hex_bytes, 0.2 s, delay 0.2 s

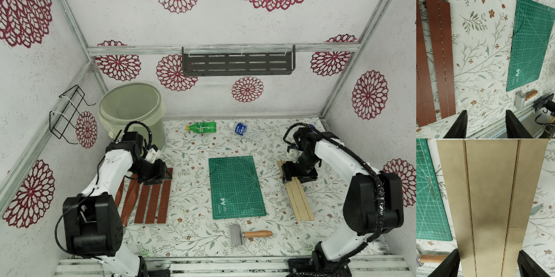R 325 770 420, -9 100 -3, 100 9 5, 67. L -179 730 410, 49 86 11, 86 -50 6, 43. Camera 878, -1 77 64, 100 2 0

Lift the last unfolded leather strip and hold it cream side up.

7E36C97ED8328068095938048757FF73D8217CD8C8
